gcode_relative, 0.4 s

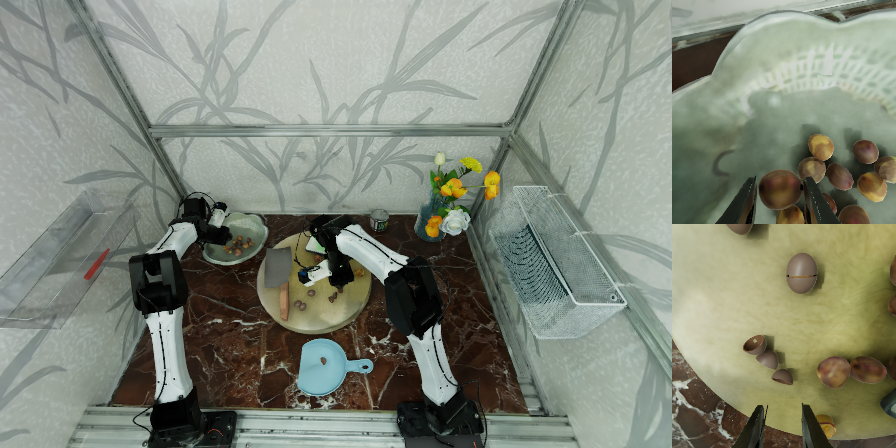R 346 -70 108, 0 1 -100, 98 21 0, 28. L 596 347 48, 53 -16 -83, -27 -96 1, 34. Camera -112 -62 888, 67 -1 -75, -3 -100 -2

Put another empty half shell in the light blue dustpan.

T1 G91 G1 X0.4 Y0.4 Z-10.1 A0.2 B0.0 C-0.2 S27.6
T2 G91 G1 X0.2 Y-0.3 Z0.1 A-0.1 B0.2 C0.0 S40.5
